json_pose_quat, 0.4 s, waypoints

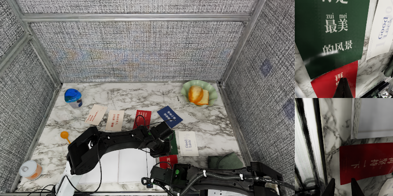R 74 -165 39, 20 -3 -98, 98 3 20, 26. L 213 -151 34, -1 -48 -88, 0 -88 48, 0. Camera -124 -53 888, 64 0 -77, 0 -100 0
{"right": {"position": [0.074, -0.165, 0.039], "rotation": [0.083, 0.694, 0.713, 0.060], "gripper": 0.026}, "left": {"position": [0.213, -0.151, 0.034], "rotation": [0.248, 0.969, -0.001, -0.005], "gripper": 0.000}}

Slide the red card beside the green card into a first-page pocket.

{"right": {"position": [0.076, -0.159, 0.022], "rotation": [0.077, 0.695, 0.712, 0.068], "gripper": 0.027}, "left": {"position": [0.214, -0.150, 0.018], "rotation": [0.250, 0.968, 0.000, -0.004]}}
